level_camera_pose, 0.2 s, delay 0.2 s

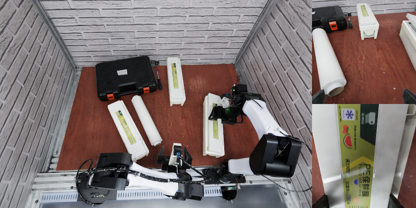R 325 770 367, -28 95 12, 95 29 -12, 71. L 90 738 202, 7 34 94, 100 2 -8, 97. Camera 878, 1 86 51, 100 -1 0
R581692342472595512595529488071 L522685301507534594600502492097

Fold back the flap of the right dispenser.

R582692341494600506599507486097
